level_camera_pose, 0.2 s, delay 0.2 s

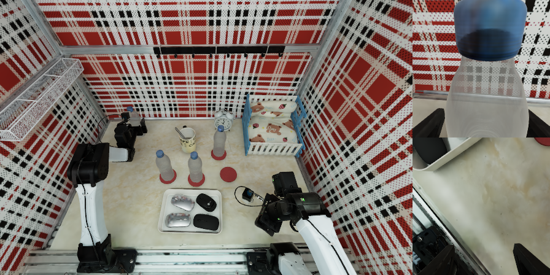R 201 673 184, -22 96 16, 54 -2 84, 65. L -399 682 685, -8 6 99, 100 0 8, 85. Camera 796, 0 77 64, 100 0 0
R550668296478596516554498584065 L400671421492506599600500508085

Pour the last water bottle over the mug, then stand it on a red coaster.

L400671421492506599600500508046
